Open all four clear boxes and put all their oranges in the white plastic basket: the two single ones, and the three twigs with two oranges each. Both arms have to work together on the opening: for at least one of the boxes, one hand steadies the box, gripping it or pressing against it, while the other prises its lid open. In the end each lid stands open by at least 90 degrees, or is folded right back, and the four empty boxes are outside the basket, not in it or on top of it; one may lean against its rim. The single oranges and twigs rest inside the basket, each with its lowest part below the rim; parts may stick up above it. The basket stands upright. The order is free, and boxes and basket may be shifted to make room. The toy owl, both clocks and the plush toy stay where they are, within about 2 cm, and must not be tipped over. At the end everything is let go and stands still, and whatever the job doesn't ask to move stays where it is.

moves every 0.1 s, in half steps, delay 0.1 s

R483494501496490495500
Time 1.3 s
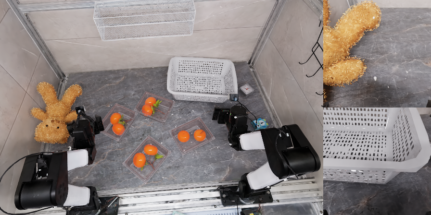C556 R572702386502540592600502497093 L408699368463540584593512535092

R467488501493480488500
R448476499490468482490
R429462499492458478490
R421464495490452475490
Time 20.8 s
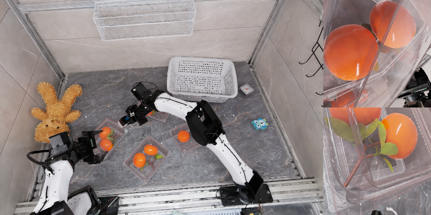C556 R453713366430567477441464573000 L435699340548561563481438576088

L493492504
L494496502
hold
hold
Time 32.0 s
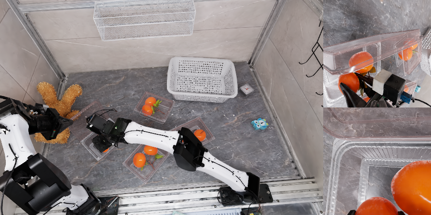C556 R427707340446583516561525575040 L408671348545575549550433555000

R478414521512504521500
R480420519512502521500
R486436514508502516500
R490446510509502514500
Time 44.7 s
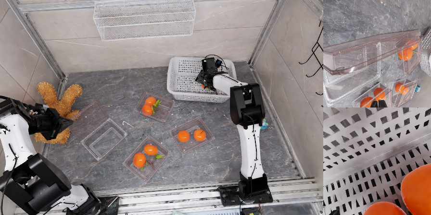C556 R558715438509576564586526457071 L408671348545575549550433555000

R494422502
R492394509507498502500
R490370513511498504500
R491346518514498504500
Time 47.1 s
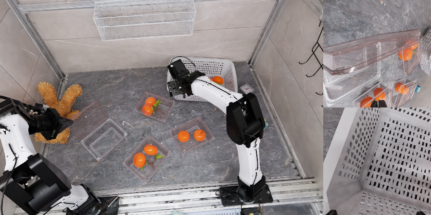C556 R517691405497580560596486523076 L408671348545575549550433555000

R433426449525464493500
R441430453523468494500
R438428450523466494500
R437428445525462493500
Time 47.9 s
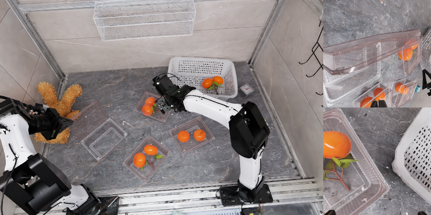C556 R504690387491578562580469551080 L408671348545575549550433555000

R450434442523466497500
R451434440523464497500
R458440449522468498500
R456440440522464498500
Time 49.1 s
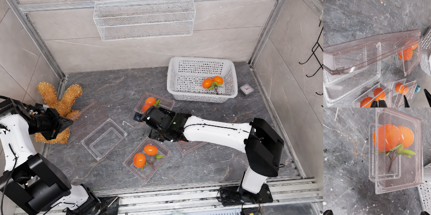C556 R494690355477575562532445577085 L408671348545575549550433555000

R475448441520466502500 L531504493498510501500
R473450442521466501500 L560506485500520503500
R477454447520470502500 L563508482500522503500
R479454445520468502500 L575512478500528503500
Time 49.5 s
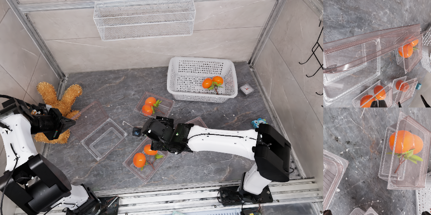C556 R493690344473574561513440579085 L414672347549575546552433553000

R481454448519470505500 L575516478501530504500
R484456446519468505500 L585524477501536504500
R483456441519466505500 L586530479502538506500
R483456441520466502500 L581536483504538507500
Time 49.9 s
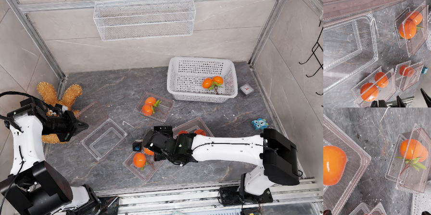C556 R493691336468573561497435576085 L427675344556575535560434545000

R484458443520466502500 L577540486505536509500
R486460445518466503505 L572544490506534508500
R490464446518468503505 L570546494506534508500
R493462447519468505500 L569548496508532506500
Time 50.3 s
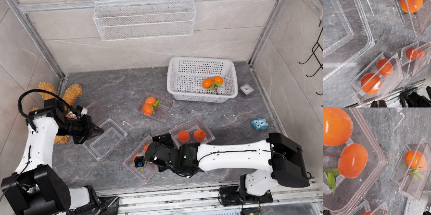C556 R494691329464572560481432571089 L439681342561575524567434535000

R488460460515476509500 L547536500508522506500
R490462462515476509500 L546540499507520505500
R488462463515476509500 L547544500505520506500
R491466458514474507500 L554550497504522505500
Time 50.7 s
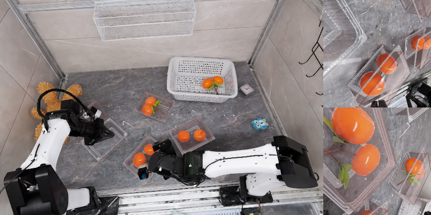C556 R495692322460570559468429563090 L449688340563576516572435522000

R491464461514476507500 L550546498504520505500
R487462475510484512500 L528532503504510505500
R487462477509486514500 L523526502504508505500
R488464479509486514500 L518526500504508505500
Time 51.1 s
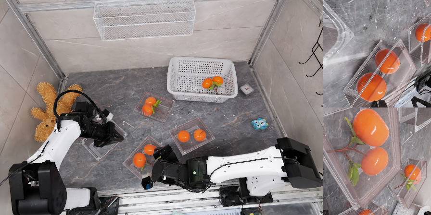C556 R496693318458570558460428557090 L456693339564576511574435516000

R488464476509486514500 L522528495501510504500
R487462477507486515500 L521528494501508504500
R485462481504488515500 L517524496501506504500
R486462483504490515500 L515522496503506503500
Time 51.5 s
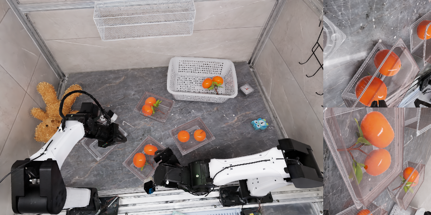C556 R497693316456569558455428553090 L459695339564576509575435512000

R485464481504490515500 L513522497503506503500
R486466480504490515500 L515522496500506503500
R486466483504490515500 L513520494500506503500
R486462486503492516500 L509516495
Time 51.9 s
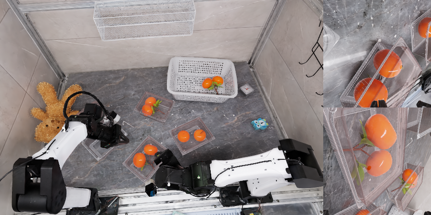C556 R498693314455569557452428550090 L461697338564576507576435510000

R483460488501494517500 L505514496
R483460488501496517500 L503512497
R483462488501496517500 L502512496
R483462488501496517500 L502512496
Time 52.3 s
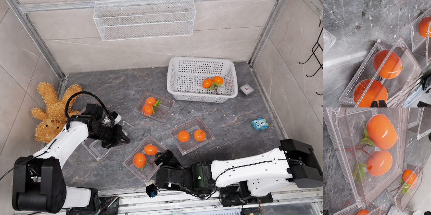C556 R498693314454568557452427549090 L462697339564576507576435510000

R484466493500496516500 L502512496
R487476497502498512500 L502510496
R492488499499500506500 L500506497
R494496499
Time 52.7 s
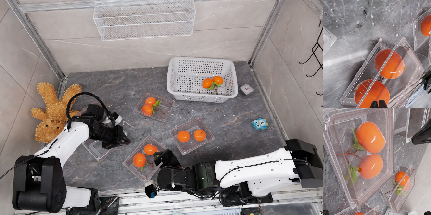C556 R496689313449565557456424548090 L462699338564577506576436509000

R496498498
hold
hold
hold
hold
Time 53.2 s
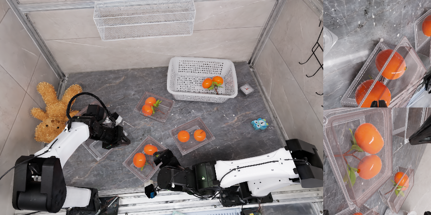C556 R496688313449565557457424548090 L462699338563577506577436509000

hold
R502506499
R502506499
R502506499
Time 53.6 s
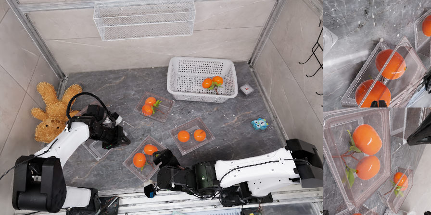C556 R495688313448564557457424548090 L462699338563577506577436509000

R503504500
hold
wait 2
R494522508 L506524501
R486538514 L510546500
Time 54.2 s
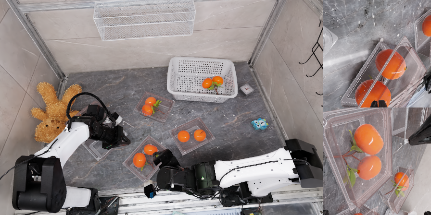C556 R496688313449565556457424548090 L462699338563577506577436509000

R484544515 L510550502
R488546517 L508546506
R491538518 L507538512
R490534516 L506534511
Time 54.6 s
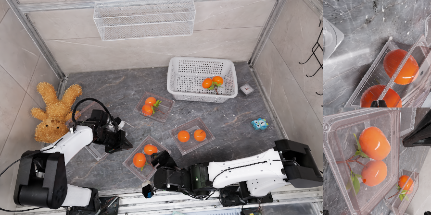C556 R493695314450565557456424549090 L464707336564577505577436510000

R493530514 L506532511
R495528512501496502500 L504526512
R496522511 L503522510
R495520512 L502514509
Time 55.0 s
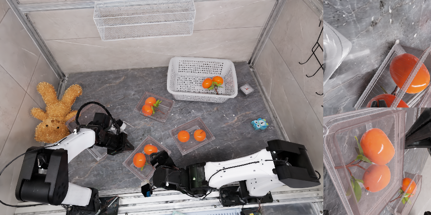C556 R492698315449565557457424548090 L464711336564577506576436509000

R493520514 L501508507
R493520516 L499506506
R495518517 L499506506
R497514513 L500506503
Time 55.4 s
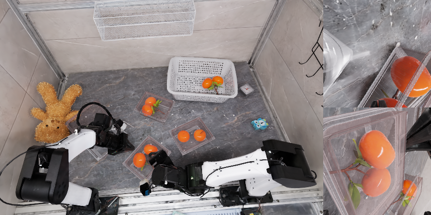C556 R490700317449565557457424548090 L465712337564577507576436509000

R499510508 L500506503
R501508504 L498504501
R502510506
R502510506
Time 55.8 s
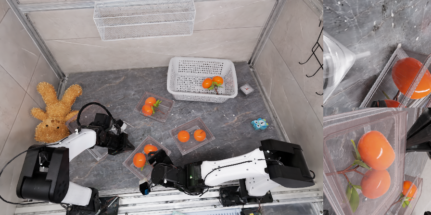C556 R490700317448564556457423548090 L465712337563577506576436509000

R504510505
R504510502
R503506500
hold
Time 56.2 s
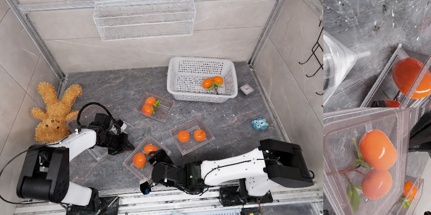C556 R490701318448565556456424548090 L465713337563577506577436509000

hold
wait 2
R495500504
R491498508
R488496510 L500500500
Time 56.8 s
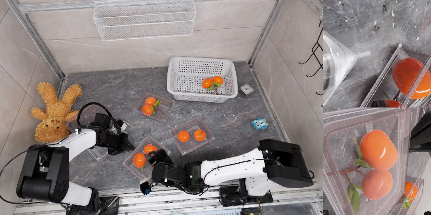C556 R490702318449565556456424548090 L465713337563577506577436509000

R483490511 L502500499
R478482508 L506500498
R474476509 L509500495
R475472505506498511500 L509500492
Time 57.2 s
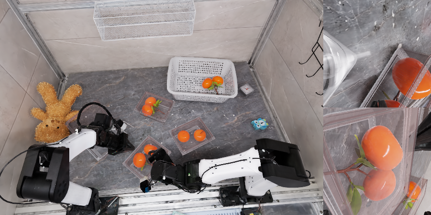C556 R490703320450566556455425548090 L465713337563577506577436509000

R480472504510500512500 L508500494
R484472503515500519500 L507496496
R487472503521502522500 L509494495
R486470499527496514500 L509494492
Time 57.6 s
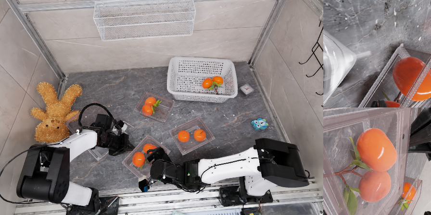C556 R489702321448562558457422545090 L466714336563578506577437510000

R477464493532488507500 L508494494
R472464492532480495500 L506492495
R474472490533478483500 L506490495
R476480489531474475500 L507490496
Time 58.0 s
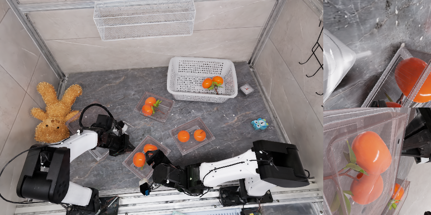C556 R488701320444557561452418532090 L466714336562578506577437511000

R470480486529472469500 L507490496
R474478490521480478500 L506490498
R474476487519478476500 L505494496
R473478486520474474500 L506496495
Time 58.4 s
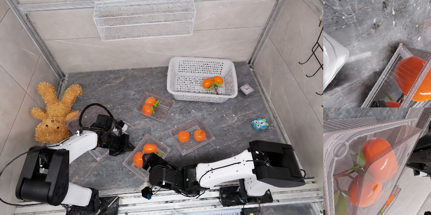C556 R486701319447559561435425516090 L466713336562578507577437509000

R471480480520468468500 L505498496
R468480477522466467500 L505498496
R472478479516472479500 L505498496
R473476483511482491500 L505498496
